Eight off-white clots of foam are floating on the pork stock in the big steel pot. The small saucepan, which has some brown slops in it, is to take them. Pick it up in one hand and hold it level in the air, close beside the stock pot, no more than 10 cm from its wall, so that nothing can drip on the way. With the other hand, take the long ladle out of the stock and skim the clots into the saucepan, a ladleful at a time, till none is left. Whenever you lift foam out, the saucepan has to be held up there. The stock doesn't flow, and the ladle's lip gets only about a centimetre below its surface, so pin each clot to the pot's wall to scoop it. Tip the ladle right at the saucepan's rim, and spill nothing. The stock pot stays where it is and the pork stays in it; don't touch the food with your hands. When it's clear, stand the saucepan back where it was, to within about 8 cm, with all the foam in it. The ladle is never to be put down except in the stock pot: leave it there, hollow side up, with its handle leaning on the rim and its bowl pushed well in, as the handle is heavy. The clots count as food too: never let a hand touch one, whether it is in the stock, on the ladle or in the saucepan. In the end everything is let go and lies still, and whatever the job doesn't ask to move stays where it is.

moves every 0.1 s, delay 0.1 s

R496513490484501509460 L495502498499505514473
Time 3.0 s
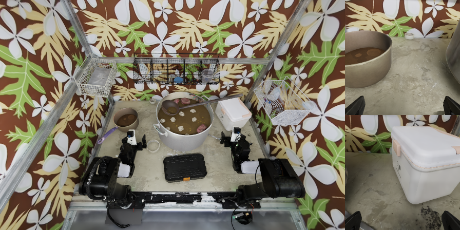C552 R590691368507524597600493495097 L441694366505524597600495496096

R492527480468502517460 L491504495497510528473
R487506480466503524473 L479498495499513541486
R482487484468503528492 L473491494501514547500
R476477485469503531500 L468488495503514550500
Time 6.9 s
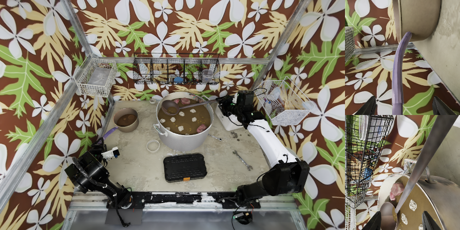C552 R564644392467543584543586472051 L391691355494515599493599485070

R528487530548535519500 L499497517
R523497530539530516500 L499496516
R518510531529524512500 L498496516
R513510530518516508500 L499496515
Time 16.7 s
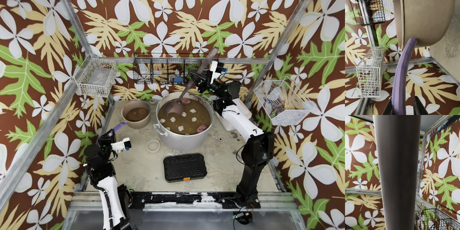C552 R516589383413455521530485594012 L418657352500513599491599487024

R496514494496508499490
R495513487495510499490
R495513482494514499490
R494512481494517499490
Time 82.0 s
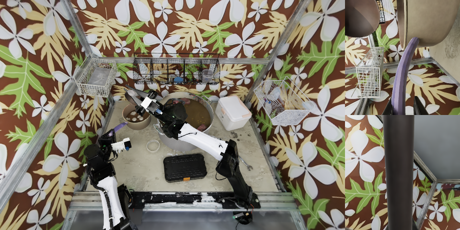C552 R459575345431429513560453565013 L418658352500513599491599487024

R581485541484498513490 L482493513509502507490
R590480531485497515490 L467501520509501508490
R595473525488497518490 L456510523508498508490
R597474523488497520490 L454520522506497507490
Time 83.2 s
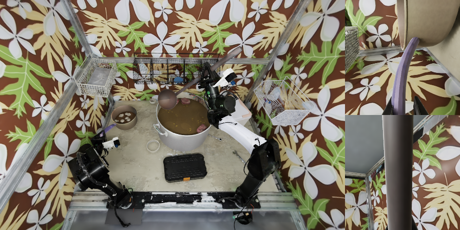C552 R535581388476428565572531561013 L390686368493511599491599488024

R564555535472500532490 L506528495498502498490
R558565530471500532490 L505522495497501498490
R553571526471500532490 L505515494497501498490
R548578520471501532490 L505512494497501499490
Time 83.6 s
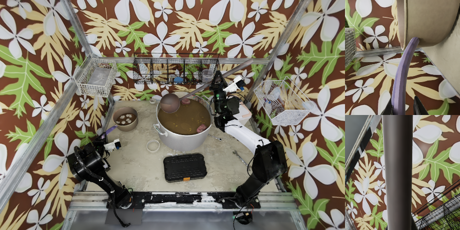C552 R555600399498447585562566543013 L390690368494510599491599489024

R544580515472501533490 L505513494497501498490
R538581507474502533490 L505513494497500498490
R534580502476502532490 L505513494496500498490
R527572497482502528490 L504513495496500498490
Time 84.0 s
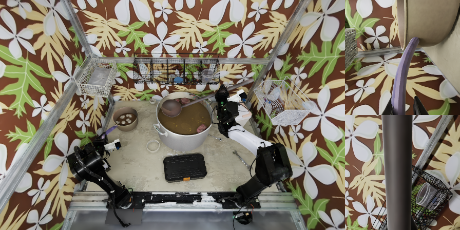C552 R568626403514477596542589515013 L391690367494510599490599490024

R520565494488502524490 L503512496496500498490
R512549495495501516490 L502512497496500498490
R506537497500500510490 L502512497496500497490
R503528501502499506490 L502511498496501498490
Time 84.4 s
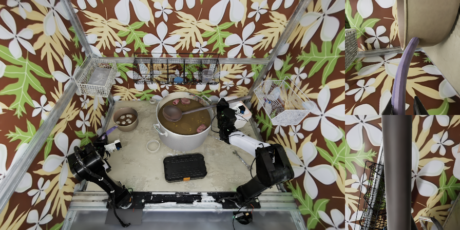C552 R573648400519496598528596498013 L391690367494509599490599490024

R502528504501499505490 L502511498496501498490
R502520504501499505490 L502511499496501498490
R502513504501499504490 L502511499496500498490
R501511503 L502510499496500498490
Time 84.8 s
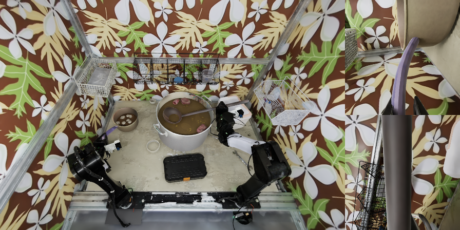C552 R574653400520496598525597499013 L391690366494509599491599490024

R501511503 L502510499496500498490
R502511503 L502510499496500498490
R501511504 L502510499496500498490
R501510503 L502509499497500499490
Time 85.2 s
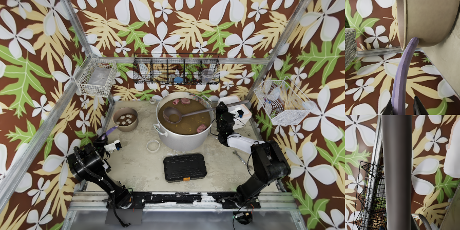C552 R574654400520495598524597500013 L391691366494510599492599490024

R501507502 L501508499497500499490
R501504501 L501507499
R500502501 L500505500
R500503501 L500504500
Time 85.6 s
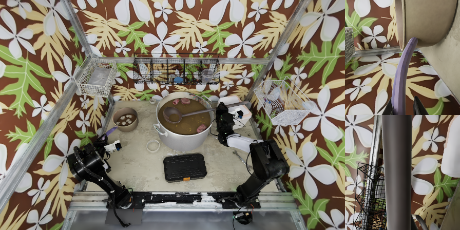C552 R574656400520496598522598500013 L391692366494511599493599488024

R500502500 L500504500
R500502500 L500504500
R500502500 L500504500
R500502500 L500504500
R500503500 L500504500
R500502500 L500504500
R500502500 L500504500
R500502500 L500504500
R500502500 L500504500
R500502500 L500504500
R500502500 L500504500
R500502500 L500503500
R500502500 L500504500
R500502500 L500504500
R500502500499500499539 L500503500499500501540
R500502500499500499538 L500503500499500501540
R500502500499500499527 L500501500500500500537
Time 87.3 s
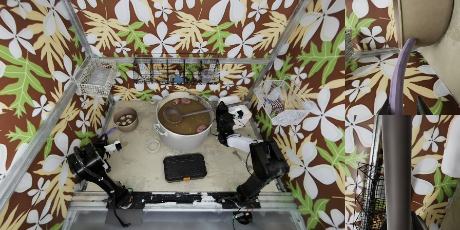C552 R575655401520496598522598500036 L391694366494514599492599486047

R499502500 L498492502503500499508
R498502500 L498488503505499499500
R498502500 L498488503505499499500
R499502500 L497488502504499500500
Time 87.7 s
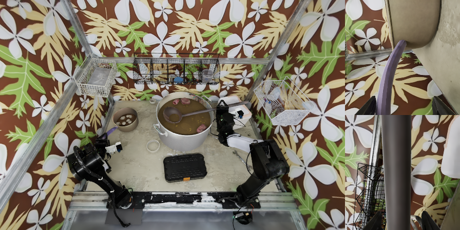C552 R575655401520496598522598500049 L392696365495516599492598484069

R499502500 L498491502503499500500
R499502488499501500500 L502493493502502500500
R499502476500502500500 L507493483501504500500
R497501459500503500500 L509494468500505500500
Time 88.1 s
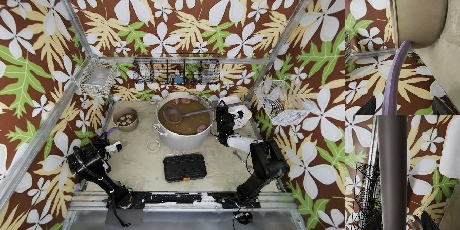C552 R575658399520497598523597498049 L392694365496514599493599486069

R492493448502503501500 L509493455500504500500
R489488450504501502500 L503494457500501501500
R490490458504500502500 L501496464499499501500
R496492475503501501500 L502499480
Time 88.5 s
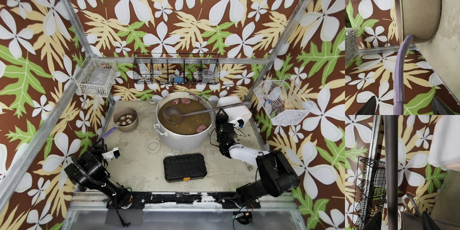C552 R571659385519499598524597497050 L392691353495512599493599488069

R500494488 L503502490
R502493495502502501500 L504506496
R501493497 L503507496
R501493497 L502506496
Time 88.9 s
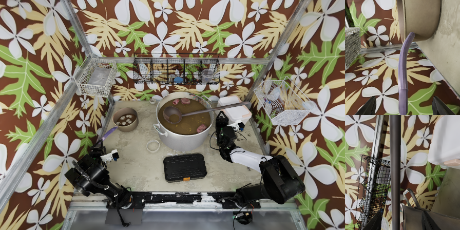C552 R570659381519498598524597497050 L392689350495511599492599488069

R501493497 L502506496
R500494497 L501505496
R500496498 L501502498
R499498499
